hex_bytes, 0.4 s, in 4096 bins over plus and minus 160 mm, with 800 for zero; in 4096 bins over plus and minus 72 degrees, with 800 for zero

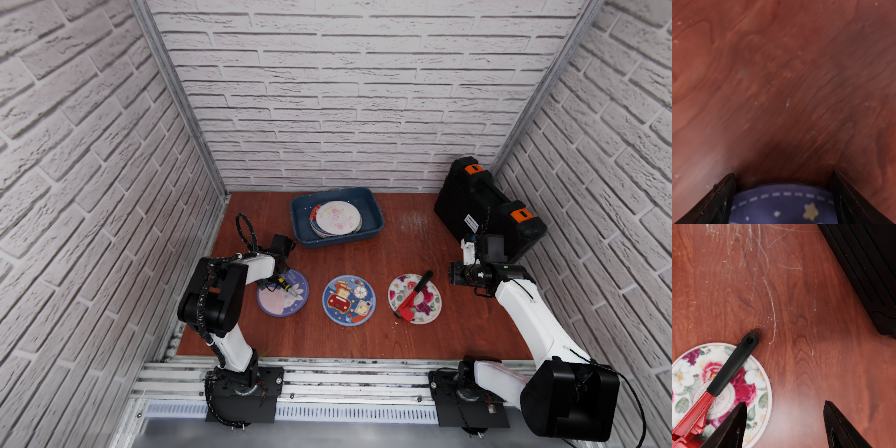R 391 751 405, 6 87 50, 99 -1 -10, 55. L -239 872 468, -35 86 36, 72 0 70, 70. Camera 886, 1 78 63, 100 -1 0

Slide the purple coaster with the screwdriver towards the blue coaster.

8008008008008008006DF8698107418018217FE43C
